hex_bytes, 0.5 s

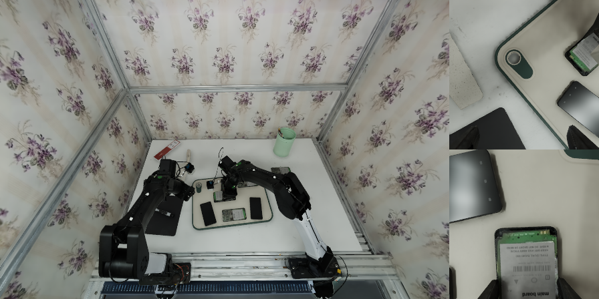R -15 865 458, -37 93 -5, -12 0 99, 50. L -191 771 439, 27 87 41, 83 0 -55, 78. Camera 899, -1 75 67, 100 1 0

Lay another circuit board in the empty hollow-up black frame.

7FD8108057FB7EF7FF3E6800800800800800800236
